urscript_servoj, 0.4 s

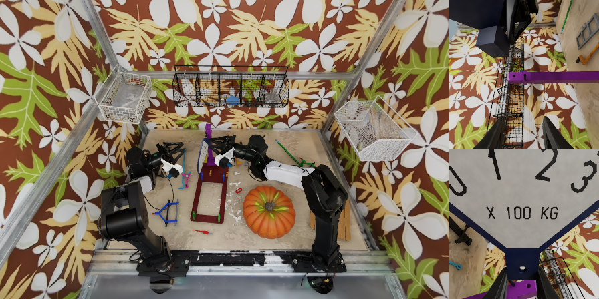R joints 38 113 75 47 -36 -69, 386 118 294, 27 96 10, 26 -17 95, 30. L joints 17 94 43 59 73 83, 390 252 259, 54 -84 3, 3 -1 -100, 41. Camera -118 66 881, 63 0 -78, 0 -100 0
servoj([0.6607, 1.9799, 1.3026, 0.8133, -0.6298, -1.2021]) # right
rq_move(173) # right
servoj([0.2941, 1.6331, 0.7466, 1.0333, 1.2828, 1.4543]) # left
rq_move(142) # left

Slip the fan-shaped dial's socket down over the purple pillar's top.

servoj([0.7153, 1.9901, 1.2867, 0.9677, -0.3682, -1.0149]) # right
rq_move(254) # right
servoj([0.3727, 1.8623, 0.8602, 1.2282, 1.2849, 1.5552]) # left
rq_move(140) # left
